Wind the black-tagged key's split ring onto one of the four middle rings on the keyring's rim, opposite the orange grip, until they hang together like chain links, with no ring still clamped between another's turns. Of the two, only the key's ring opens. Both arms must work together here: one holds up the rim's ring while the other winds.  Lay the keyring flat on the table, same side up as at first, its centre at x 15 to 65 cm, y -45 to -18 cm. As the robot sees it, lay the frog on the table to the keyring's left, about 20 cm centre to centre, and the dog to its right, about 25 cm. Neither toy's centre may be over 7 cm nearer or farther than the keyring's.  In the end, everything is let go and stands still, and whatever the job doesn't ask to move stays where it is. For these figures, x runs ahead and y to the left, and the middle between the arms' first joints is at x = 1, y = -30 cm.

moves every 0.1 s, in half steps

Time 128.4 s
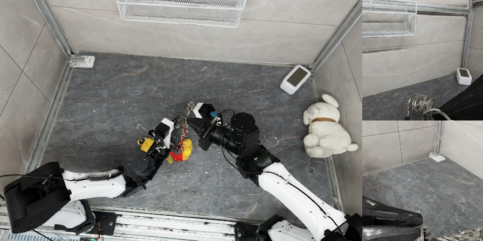C564 R504667331418524552554500584001 L499667333551486585586502449014

R500476500
R500474498
R498476500
R498484500
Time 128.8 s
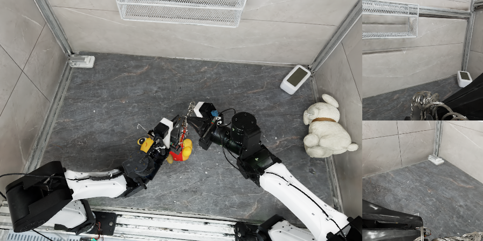C564 R504665331418522553554499584001 L499667333549484585587501450014

R500494500
L500504500
L500504500
L500504500
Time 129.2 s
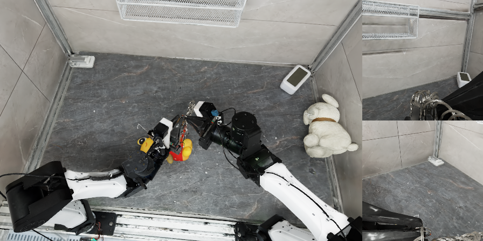C564 R504664331418522553554499584001 L499666333549484585587500450014

L500504500
L500504500
L500504500
L500504500
L500504500
L500504500
L500504500
L500504500
L500504500
L500504500
L500504500
L500504500
R498502498512500493499 L500504496500500506500
R498502498523502486499 L497502492503500508500
R498504496533502480499 L497500488505500512500
R498506494540502475499 L493498486507500512500
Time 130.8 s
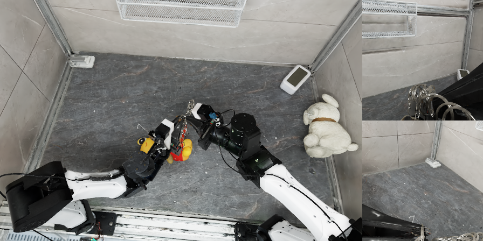C564 R503663331419521555554490584001 L500667333550485585586503450014

R498510496542504473500 L491496489507500510500
R500514498544504473499 L491492493506500506500
R500512502533504480499 L494490494
R502508504523504488499 L494490494
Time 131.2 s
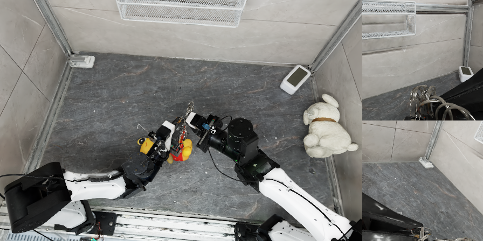C564 R503664330421521558552471580001 L499668332551486585586507450014

R502504504516504495499 L494490494
R502504504510502497499 L494490494
R500504502508502497499 L496492496
R500502502508502499499 L498494498
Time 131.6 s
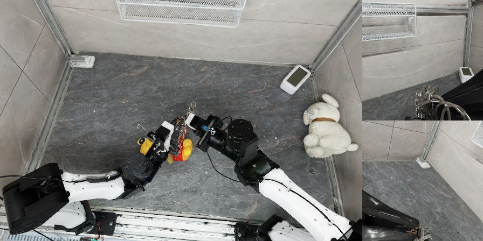C564 R503664330422520560552467579001 L499667332550485585586508450014

hold
hold
hold
hold
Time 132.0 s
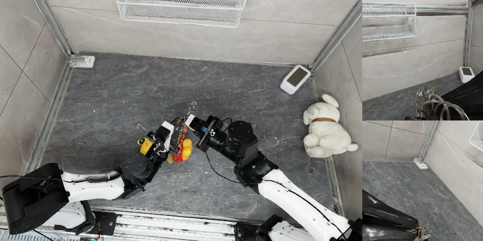C564 R503664330423519561552465578001 L499667332551485585586508450014

hold
hold
R498504498
R500504500
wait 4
L500498498500500498495
L500498500500500498495
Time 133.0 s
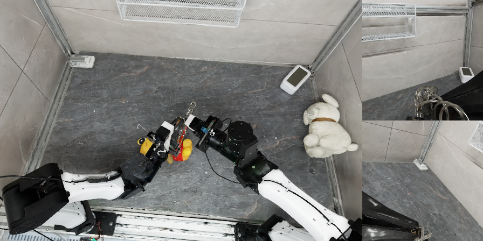C564 R503664330423518561552465577001 L499667332551485585586508450010

L498498500500500498495
L498498500500500500495
L498500500500500500495
L498500500500500500495
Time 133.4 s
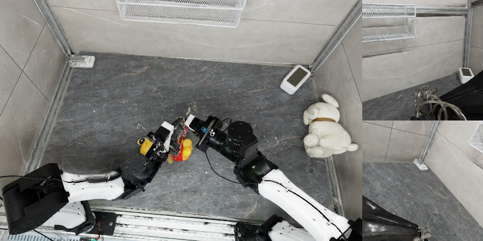C564 R503664330423518561552465578001 L499667331551485585586508450004

hold
hold
L500500502500500500506
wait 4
R500502502488498505499
R502500506479498513499
R503500508469496520499
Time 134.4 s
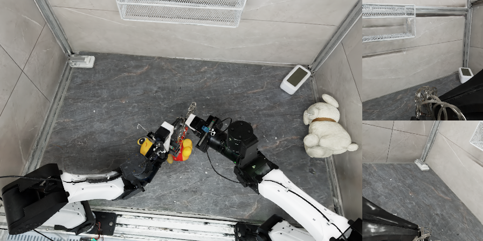C564 R503664330422518559553469579001 L499667331551485585586508450004

R503498510463496523499
R503498512462496525499
R501496512460496527499 L500496500
R503496512458496527499 L500496500
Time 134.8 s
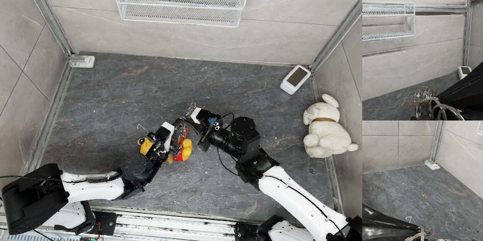C564 R503665330418519554553489584001 L499667331551485585586508450004

R503496512458498527499 L500496500
R503498512458498527499 L500496500
R503498512458498527499 L500496500
R503498512456498527500 L500496500
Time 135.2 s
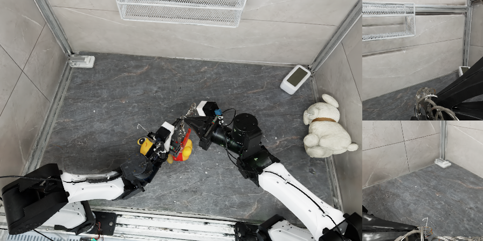C564 R503665331415518549551512585001 L499667331551485585586508450004

R503498512456498527500 L500496500
R503500512456500525500 L500496500
R503500510458500525500 L500496500
R503500510469500518500
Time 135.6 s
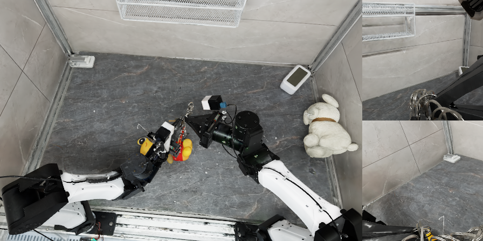C564 R503666332412516545548534581001 L499667331551485585586508450004

R503498510479500511500
R503500508488500505500
R503502508492500503500
R503502508
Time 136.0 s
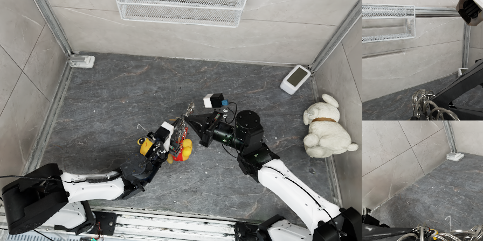C564 R504665332412515544546541579001 L499667331551484585586508449004

R503502508
R503502508
R502500506
R502500504
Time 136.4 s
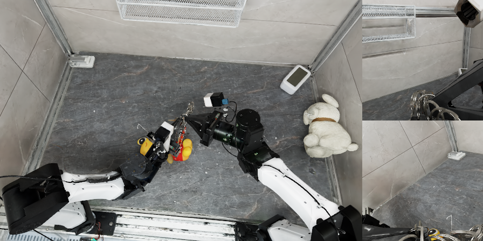C564 R504665332411515543545542579001 L499667331551484585586508450004

hold
hold
hold
hold
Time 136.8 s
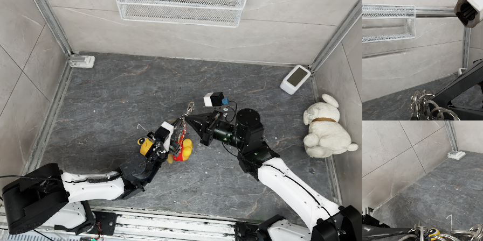C564 R504665332411515543546542578001 L499667331551484585586508450004

hold
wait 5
R500502502490502507500
R500502502481500511500
R500502504471500518500
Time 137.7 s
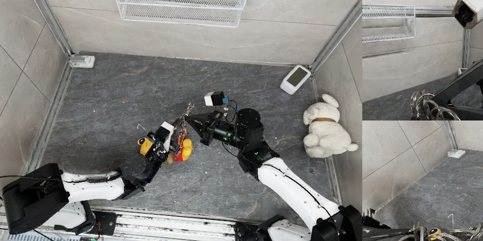C564 R504666333411516543545547576001 L499667331551484585586508449004

R500502502467498522500
R498500500466496524500
R498498498468496526500
R498496498468496526500
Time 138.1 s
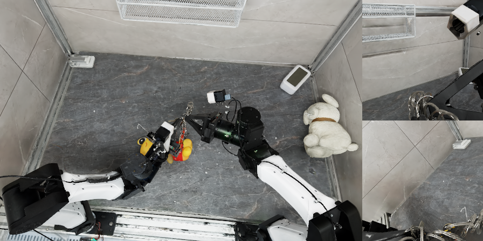C564 R504667333410515540540564566001 L499667331551485585586508450004

R498498498468498526500
R498498498468498526500
R500500496468496526500
R500500496466496526500
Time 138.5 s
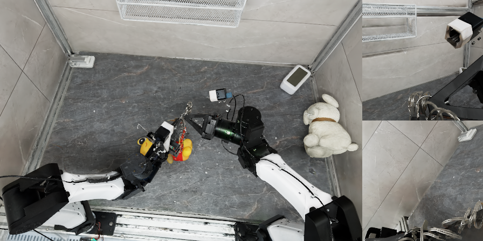C564 R504667334408512537532579553001 L498667332550485585586508450004

R500502494466496526500
R500502494464496527500
R498502494464496527500
R497504492462494527500
